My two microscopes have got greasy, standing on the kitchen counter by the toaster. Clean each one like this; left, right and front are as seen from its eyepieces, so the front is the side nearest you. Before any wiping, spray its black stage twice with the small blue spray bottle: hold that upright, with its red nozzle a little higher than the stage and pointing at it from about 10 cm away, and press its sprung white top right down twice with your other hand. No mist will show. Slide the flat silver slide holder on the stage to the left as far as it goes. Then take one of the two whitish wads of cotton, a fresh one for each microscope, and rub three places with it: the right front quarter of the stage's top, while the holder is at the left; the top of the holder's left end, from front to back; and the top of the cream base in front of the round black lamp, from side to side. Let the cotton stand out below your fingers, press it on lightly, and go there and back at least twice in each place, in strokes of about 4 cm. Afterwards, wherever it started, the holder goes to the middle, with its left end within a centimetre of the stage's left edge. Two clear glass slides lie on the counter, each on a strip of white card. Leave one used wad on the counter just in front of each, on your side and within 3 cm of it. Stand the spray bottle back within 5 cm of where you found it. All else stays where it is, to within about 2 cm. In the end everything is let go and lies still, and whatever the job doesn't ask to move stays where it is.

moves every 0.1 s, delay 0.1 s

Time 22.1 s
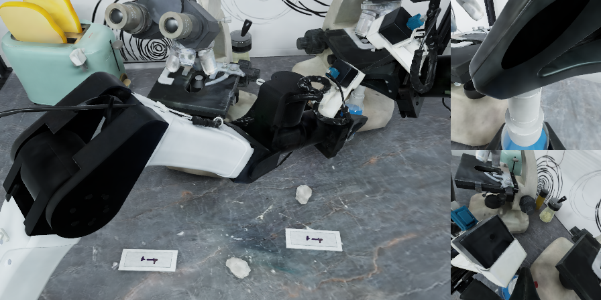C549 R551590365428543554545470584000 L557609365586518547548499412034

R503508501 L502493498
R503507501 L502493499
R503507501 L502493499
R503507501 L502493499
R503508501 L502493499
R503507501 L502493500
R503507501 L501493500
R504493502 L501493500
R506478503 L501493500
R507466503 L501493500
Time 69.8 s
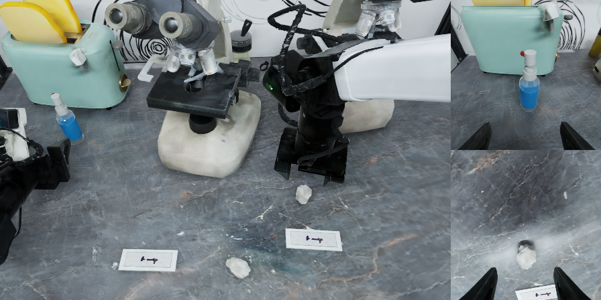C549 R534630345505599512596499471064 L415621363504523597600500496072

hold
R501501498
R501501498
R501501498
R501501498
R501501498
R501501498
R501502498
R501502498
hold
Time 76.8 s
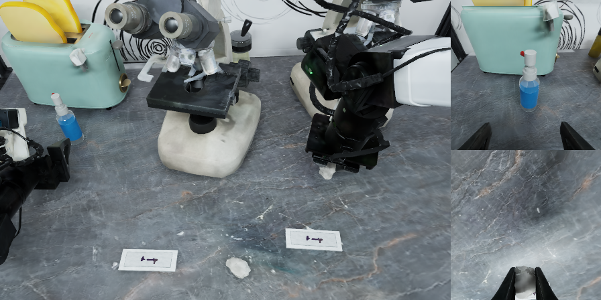C549 R544621347501595530595509469023 L415622363504523597600500496072

R530473535532499501500
R530470536533499501500
R529467536533498501500
R528464537534498501500
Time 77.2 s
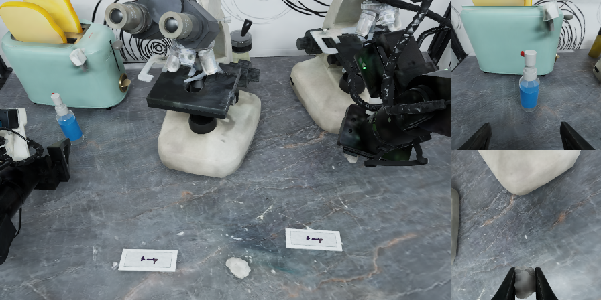C549 R556616352499584554594519472023 L415622363504523597600500496072

R527462537534497502500
R526460536534497502500
R526456535535496502500
R527452534536496502500
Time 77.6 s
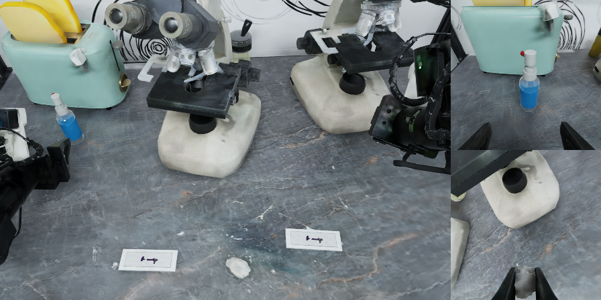C549 R567609359499567574593528476023 L415622363504523597600500496072

R529447532537496502500
R530444531537495502500
R530440529538494502500
R531438528538494501500
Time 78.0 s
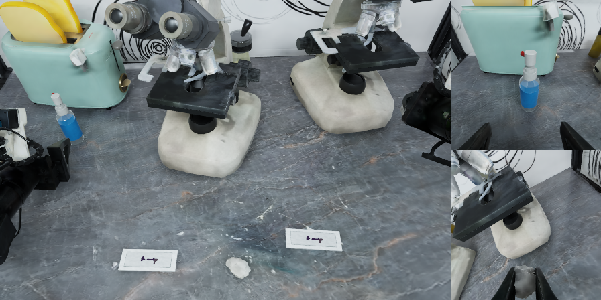C549 R580600366499544590591538483023 L415622363504523597600500496072

R526443533535494500500
R522448538533494500500
R505459545526494500500
R494462548521495500500
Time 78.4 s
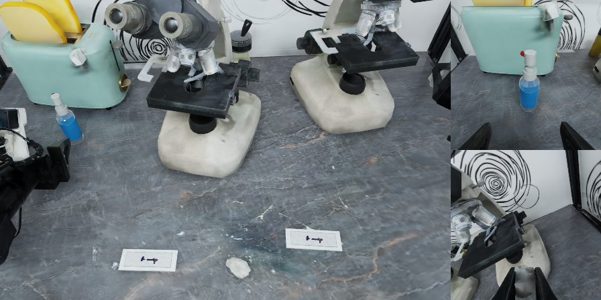C549 R591592375498520598590543493023 L415622363504523597600500496072

R491464537517496499500
R488471532513497499500
R490480529509499499500
R491486531507500499500
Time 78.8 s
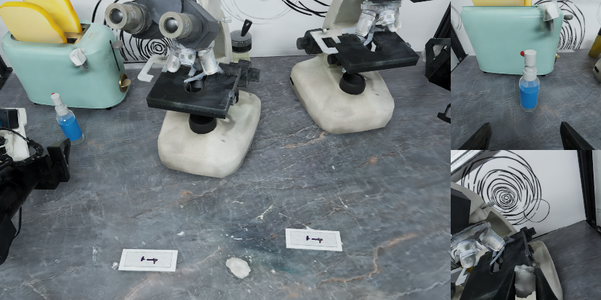C549 R589587385494509599590543502023 L415622363504523597600500496072

R493489527506500500500
R498490518506501500500
R500489512506501500500
R499493509506501500500
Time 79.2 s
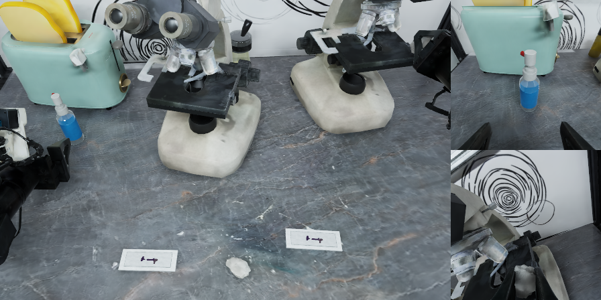C549 R587587390493509599590543503023 L415622363504523597600500496072

R499497508506501500500
R499500508505501500500
R499500507505501500500
R498502506504501500500
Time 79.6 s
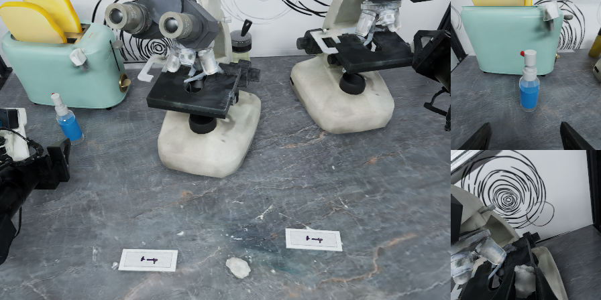C549 R587587391493507599590543503023 L415622363504523597600500496072

R498504505504500501500
R498508505503500501500
R498509505503500501500
R498506505503500500500
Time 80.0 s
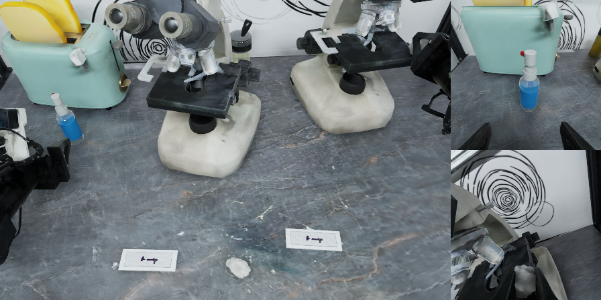C549 R587589392493507600590543503023 L415622363504523597600500496072

R498503504503500500500
R498503504
R497503504
R497503504
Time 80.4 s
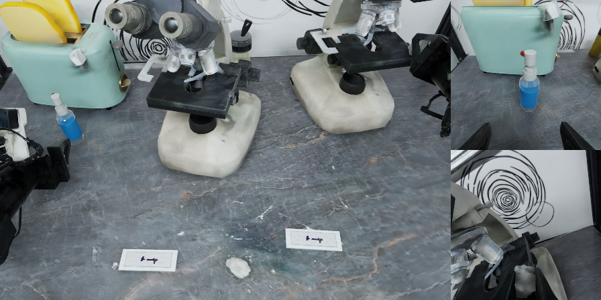C549 R587589392493506600590542504023 L415622363504523597600500496072

R497503504
R498503503
R499503502
R500503501
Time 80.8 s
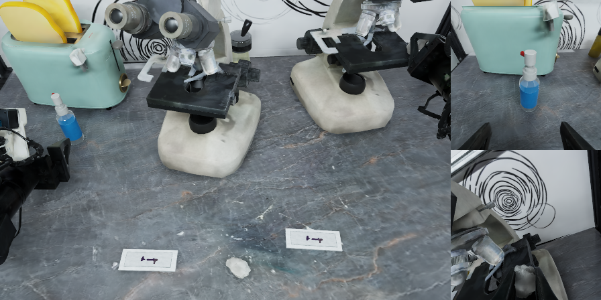C549 R587589392493503600591542505023 L415622363504523597600500496072

R500503500
R500503500
R500503500
R500503500
R500503500
R500503500
R500503500
R500503500
R500503500
R488503498
R477504496
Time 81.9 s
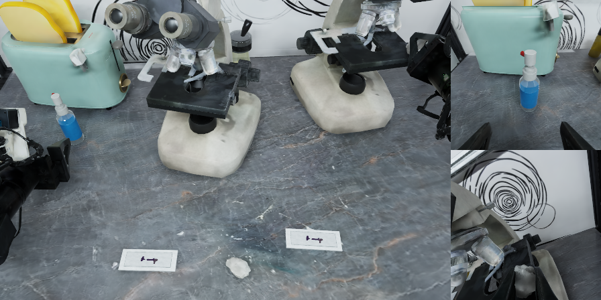C549 R586589393494503600590542504023 L415622363504523597600500496072

R467504494
R464504492
R477504493
R490504494497501501500
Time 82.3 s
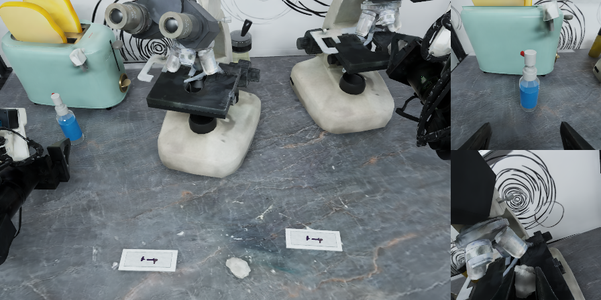C549 R577589392493501600591542506023 L415622363504523597600500496072

R511505498497501501500
R524504500497501501500
R532504502
R539504504497501500500
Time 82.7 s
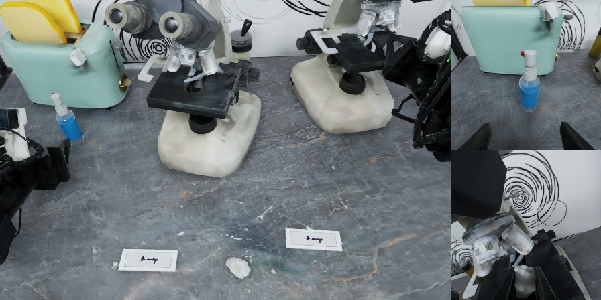C549 R579589391493501600590543505023 L415622363504523597600500496072

R527504504497499500500
R512504503497498500500
R491504500497498500500
R479504498497498500500
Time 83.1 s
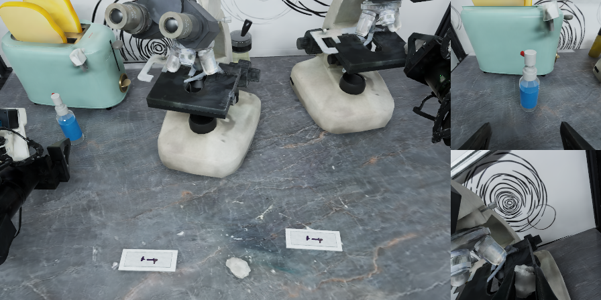C549 R586589392495501600590543504023 L415622363504523597600500496072

R470504496
R463504493497498500500
R475505492497499500500
R489504494497501500500
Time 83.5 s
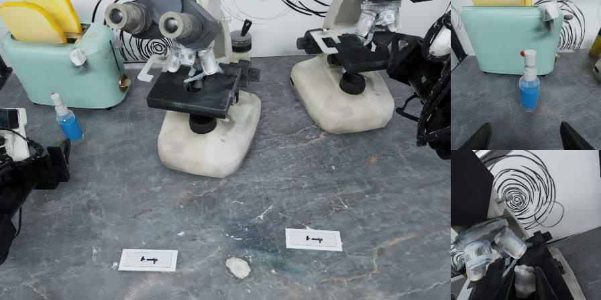C549 R577589392493501600590543506023 L415622363504523597600500496072

R511504498497501500500
R524504500497501500500
R532504502
R539504504497501500500
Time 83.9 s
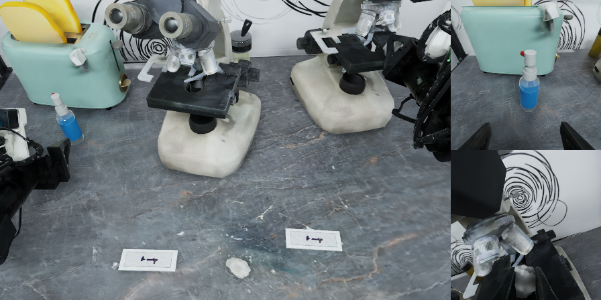C549 R577589391493501600590543506023 L415622363504523597600500496072

R527504504497499500500
R513504503497498500500
R491504500497498500500
R479504498497499499500
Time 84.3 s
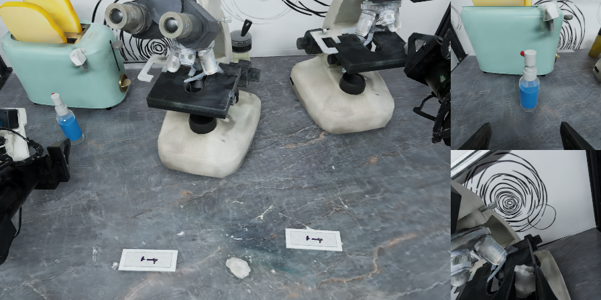C549 R586589392495501600590543504023 L415622363504523597600500496072

R470504496
R463504493497498500500
R476504493497499500500
R490504494497500499500
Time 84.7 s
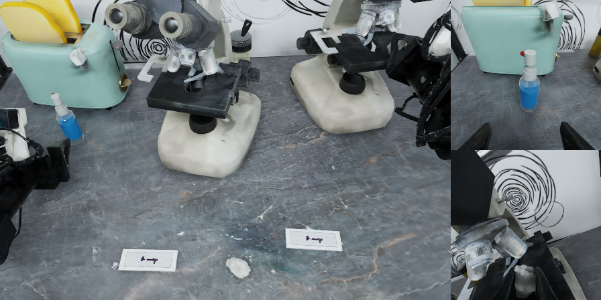C549 R575589392493501600590543506023 L415622363504523597600500496072

R511504498497501499500
R523504499497501499500
R529504501
R534504503497501499500
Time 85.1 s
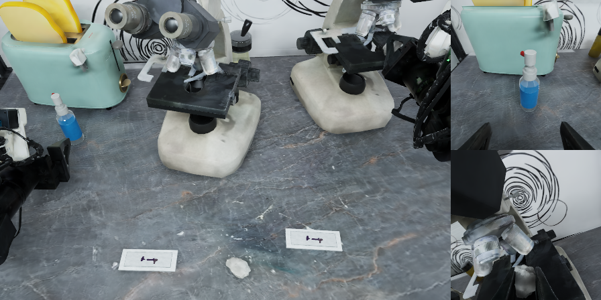C549 R577589392493501600590543506023 L415622363504523597600500496072

R528504504
R515504504497498499500
R507504502497498499500
R504504502497499499500
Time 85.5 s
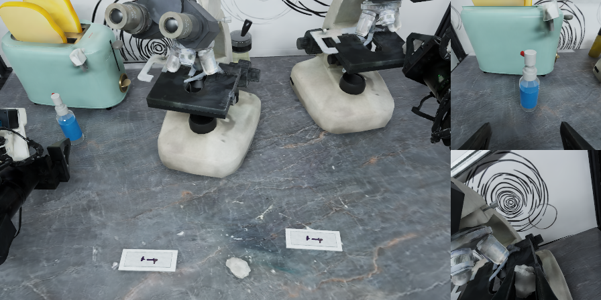C549 R585589392494501600590543505023 L415622363504523597600500496072

R504492501
R504480501
R504480501
R504481499
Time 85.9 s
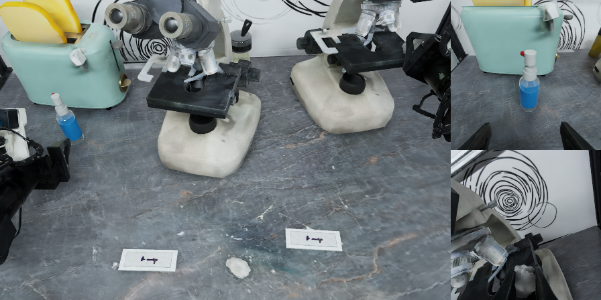C549 R585589393494505600590544503023 L415622363504523597600500496072

R504481499
R504480499504499498500
R504480499504499498500
R504480499504499498500
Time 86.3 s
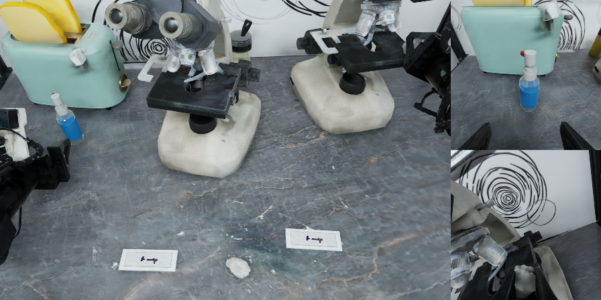C549 R585589393494507600590545502023 L415622363504523597600500496072

R503481499504500498500
R500482499505499498500
R498484500505499499500
R499489500504499499500
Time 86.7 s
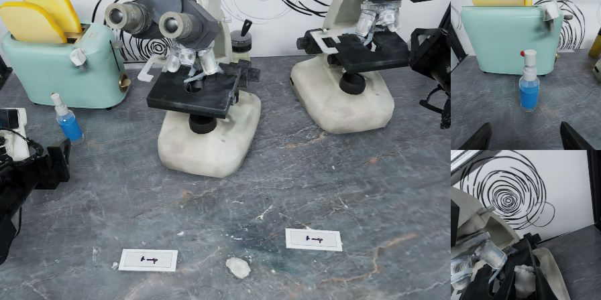C549 R586587393494507600590544503023 L415622363504523597600500496072

R499492501
R500494500
R500494500
R500496500
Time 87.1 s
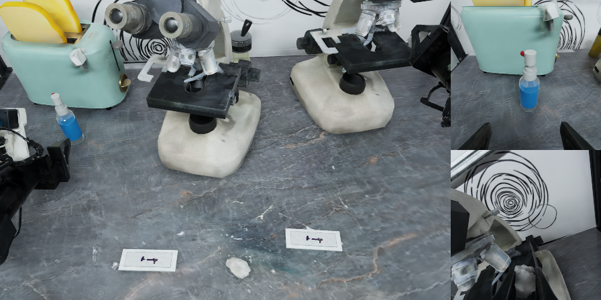C549 R586585393493505600590543504023 L415622363504523597600500496072

R500497500
hold
hold
hold
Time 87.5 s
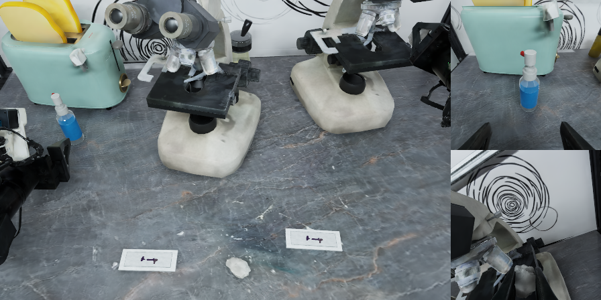C549 R586584393493504600590543505023 L415622363504523597600500496072

hold
R503501485499505500500
R506502470500509500500
R508505457499512501500
R509509466498511501500
R505512468496512499500
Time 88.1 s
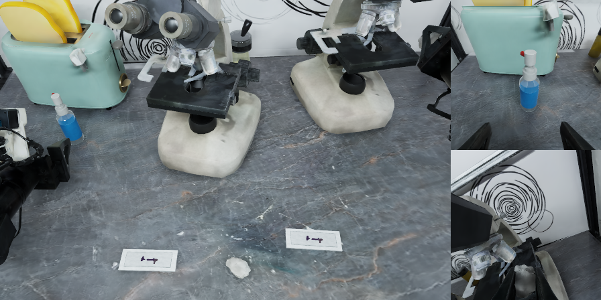C549 R587581384499501600591542501023 L415622363504523597600500496072

R499515465494513497500
R494519458492514496500
R482519465490511492500
R475522474487509489500
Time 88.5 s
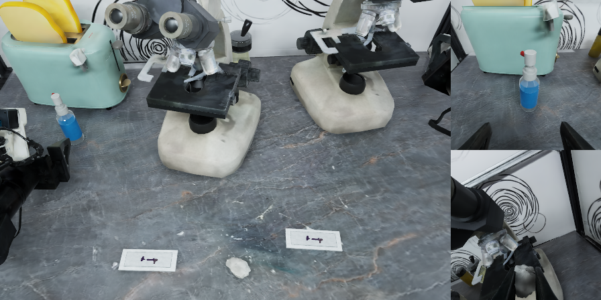C549 R584577371509498600592538493023 L415622363504523597600500496072

R469528481483508487500
R480532486483508489500
R481532489482508487500
R477529492482508485500
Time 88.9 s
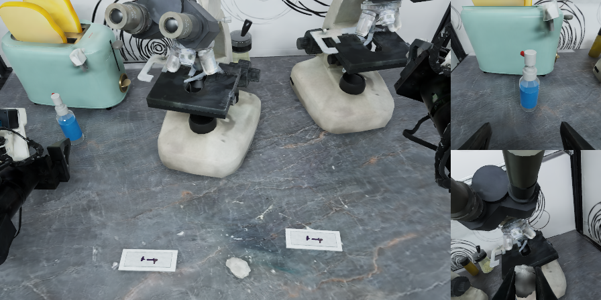C549 R573578366511503599595528489023 L415622363504523597600500496072

R468523493482507483500
R478515495487507486500
R482512500488508486500
R479514504486508485500
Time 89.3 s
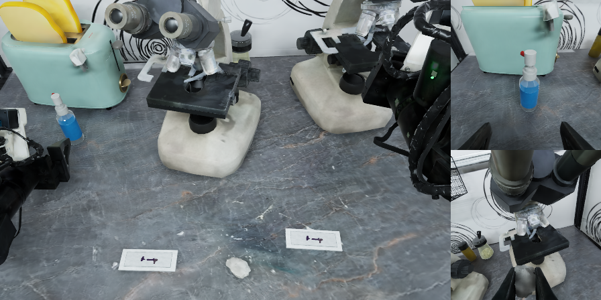C549 R561578365511510599598516488023 L415622363504523597600500496072

R468513507485507483500
R475514505486506485500
R481516511487505485500
R482517517487504484500
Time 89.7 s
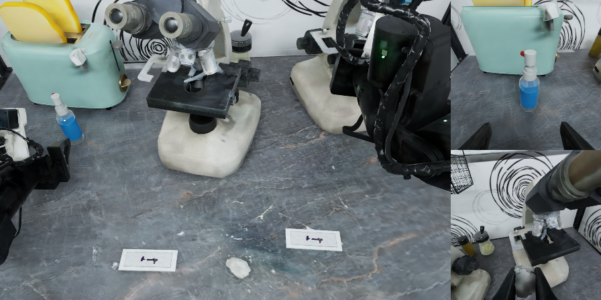C549 R550575367514514598599505486023 L415622363504523597600500496072

R475515525487502483500
R479516517488501486500
R490518522490499489500
R499520529492496491500
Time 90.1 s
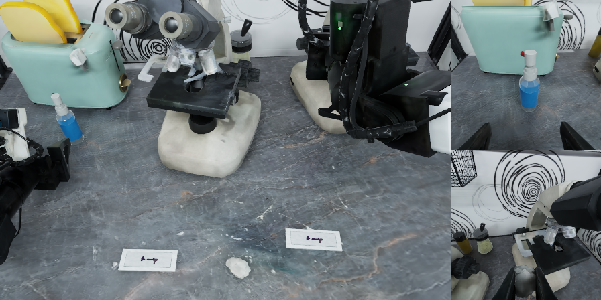C549 R543574374515519597599493486023 L415622363504523597600500496072

R498520535493494493500
R498520539494492495500
R494516536495490497500
R493513534497490498500
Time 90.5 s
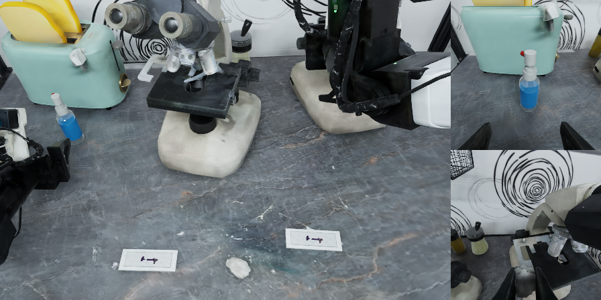C549 R544576384513522597599487490023 L415622363504523597600500496072

R493513529497491498500
R493514521497493498500
R494518516497494499500
R495521513497496499500
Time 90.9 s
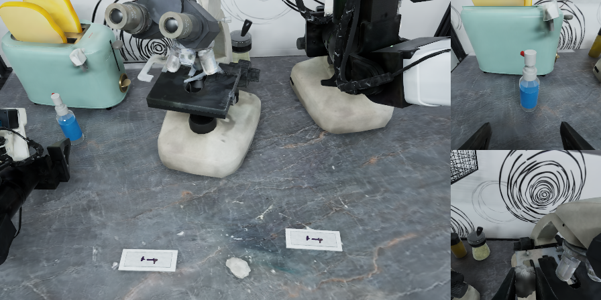C549 R543576392506522597599487497023 L415622363504523597600500496072

R497523512497497499500
R497523511496497499500
R498522511497498499500
R499521511497498499500
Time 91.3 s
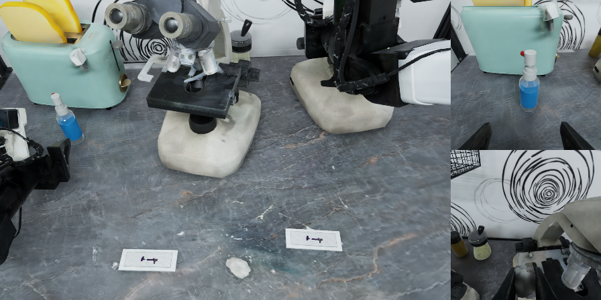C549 R543579394504522597599487499023 L415622363504523597600500496072

R499522511497498499500
R498520509497499499500
R498517506497499499500
R497515505
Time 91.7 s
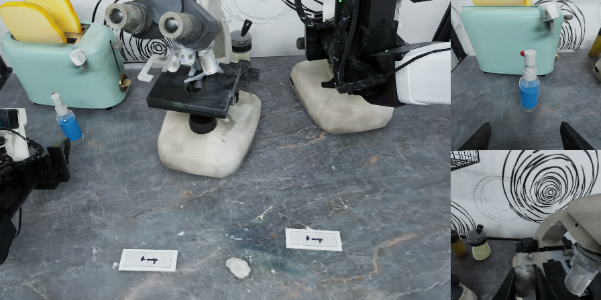C549 R544581396503522597599486500023 L415622363504523597600500496072

R497514504
R498515504
R498515504497500499500
R499514504
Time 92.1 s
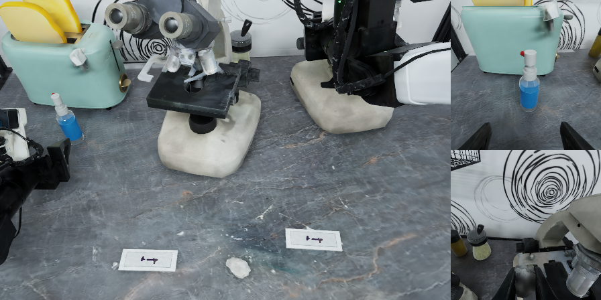C549 R543581396502523597599486501023 L415622363504523597600500496072

R499509502
R499503501
R500500500
hold
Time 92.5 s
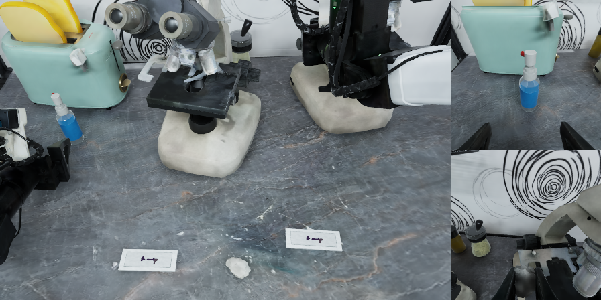C549 R543584397502524597599486501023 L415622363504523597600500496072

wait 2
R505502503500503499500
R511503507499506497500
R515505511499509496500
R521505513499512495500
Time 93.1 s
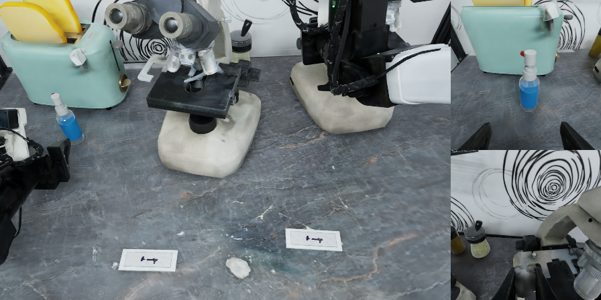C549 R543584398503524597599485500023 L415622363504523597600500496072

R518506508499510496500
R514505503499507497500
R509507499499505498500
R507511499499504498500
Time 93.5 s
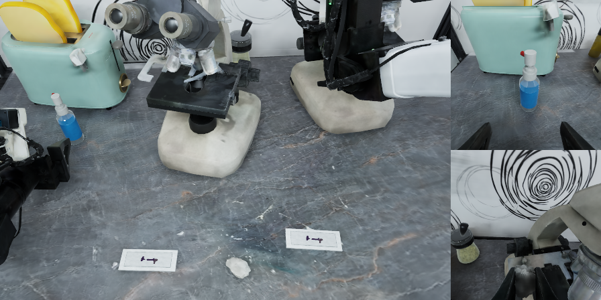C549 R547585401510524597598482494023 L415622363504523597600500496072

R506515499499503498500
R506519499499503498500
R506517498499503499500
R506514497498503499500
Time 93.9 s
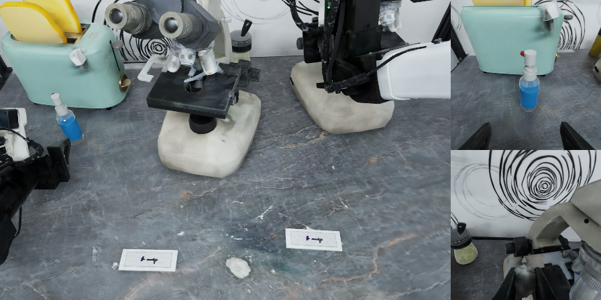C549 R547587402511524597598482493023 L415622363504523597600500496072

R502510496
R499508495
R495508495
R493508495
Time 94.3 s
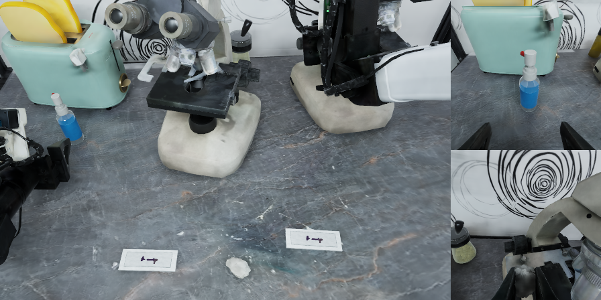C549 R547588402512524596598481492023 L415622363504523597600500496072

R493508495
R497508496
R500499496499501500500
R501492495499499501500
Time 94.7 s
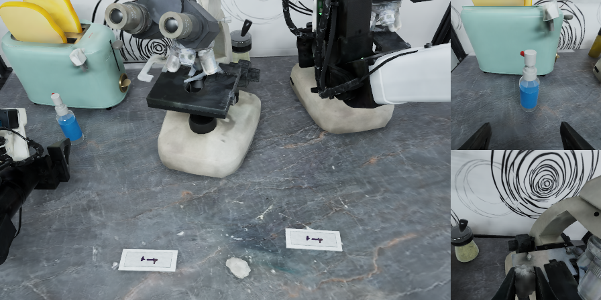C549 R545588401512524596598481492023 L415622363504523597600500496072

R498489490499494503500
R496485485500490506500
R495485485500491505500
R499490487500494504500
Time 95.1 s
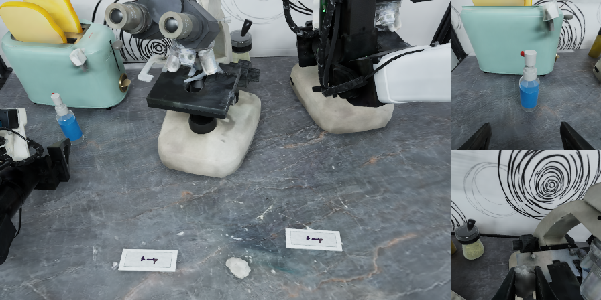C549 R543586400506524597598483498023 L415622363504523597600500496072

R500498491499497503500
R501504492498498502500
R502503493
R503501493
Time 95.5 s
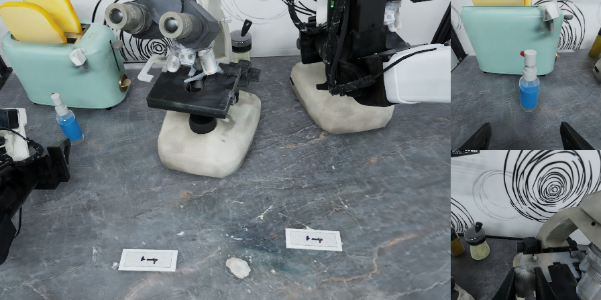C549 R543584398502523597599485501023 L415622363504523597600500496072

R503499494
R502497496
R501498498
hold
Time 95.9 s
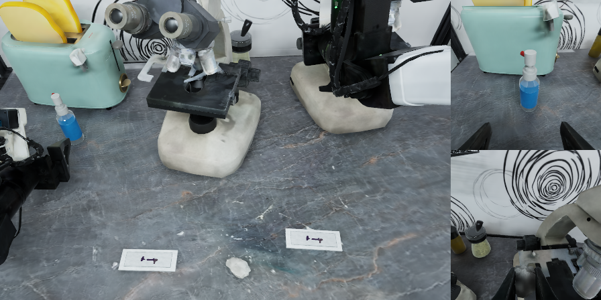C549 R543584397502524597599486502023 L415622363504523597600500496072

R500502500
R500502500
hold
hold
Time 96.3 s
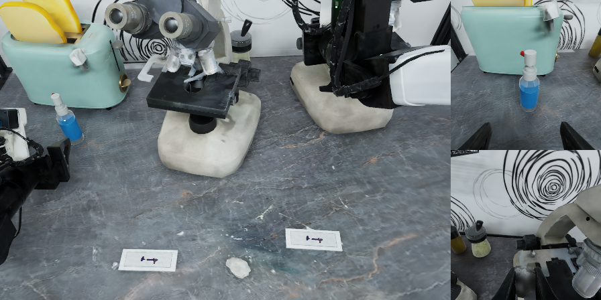C549 R543584397502524597599486502023 L415622363504523597600500496072

R510504507499506497500
R517506513499511494500
R518507515499512494500
R514506514499510495500
R508506509499506496500
R505509507499504496500
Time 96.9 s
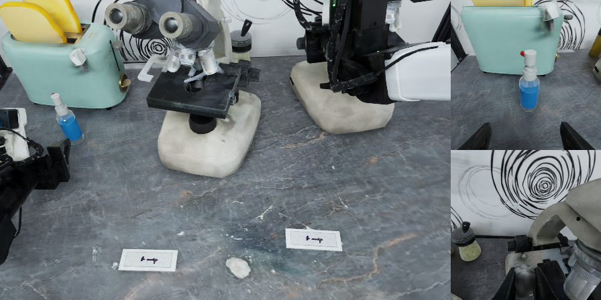C549 R547585399510525596598484494023 L415622363504523597600500496072

R504513507500503497500
R503518507500503497500
R503519506500503498500
R503519505500502498500
